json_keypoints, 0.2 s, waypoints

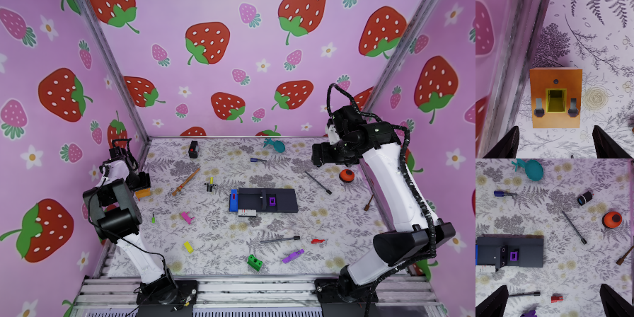R 349 -245 308, 45 1 -89, 0 -100 -1, 92. L 384 491 74, 25 8 -97, 31 -95 0, 73. Camera -123 66 883, 64 0 -77, -1 -100 0
{"right": {"points": [295.3, -245.3, 415.2, 348.8, -188.4, 308.2, 349.0, -300.6, 307.5]}, "left": {"points": [354.5, 480.4, 189.5, 398.4, 446.4, 73.4, 369.8, 534.7, 73.8]}}

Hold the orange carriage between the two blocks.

{"right": {"points": [295.3, -245.3, 415.0, 348.8, -188.5, 307.9, 349.0, -300.7, 307.3]}, "left": {"points": [354.7, 476.2, 173.6, 396.2, 440.3, 57.1, 366.5, 529.0, 56.7]}}
